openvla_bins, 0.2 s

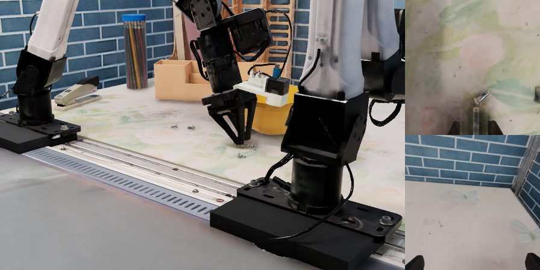R 393 -87 862, 70 -3 71, 71 6 -70, 94. L 72 1 927, 28 95 13, -51 27 -82, 24. Camera 296, 0 -96 -30

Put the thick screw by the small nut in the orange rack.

128 128 128 128 128 128 255 128 128 128 128 128 129 68
